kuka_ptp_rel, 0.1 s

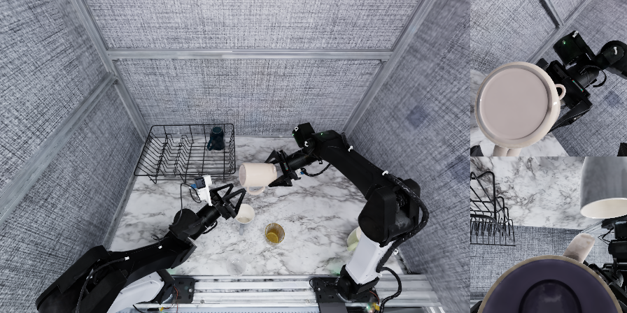R joints 17 108 96 -66 -53 103, 333 -60 217, -11 79 -60, -99 -16 -4, 84. L joints -39 70 13 67 7 -46, 252 64 249, 67 -72 17, -61 -40 69, 95. Camera -61 65 795, 64 0 -77, 0 -100 0

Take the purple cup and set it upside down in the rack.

R: PTP_REL {A1 -0.02, A2 -0.11, A3 0.17, A4 -0.29, A5 -0.97, A6 0.05}
R: GRIP(43.3)
L: GRIP(94.8)
